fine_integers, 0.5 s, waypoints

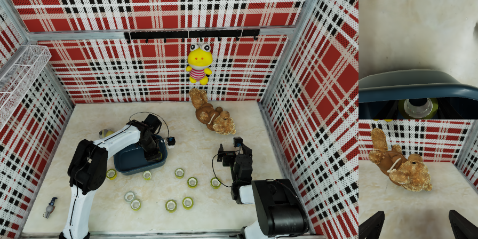R 383 -299 113, 97 -4 -24, -3 -100 4, 86. L 393 47 26, 4 -24 -97, -98 -20 1, 47. Camera -101 -70 904, 63 1 -78, -1 -100 -1
38344,-29858,11268,24387,38,19016,8640,39288,4679,2601,23000,-18726,2731,4732

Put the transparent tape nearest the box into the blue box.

38346,-29858,11278,24384,37,19020,8640,38485,7333,12270,27221,-13733,6601,6394
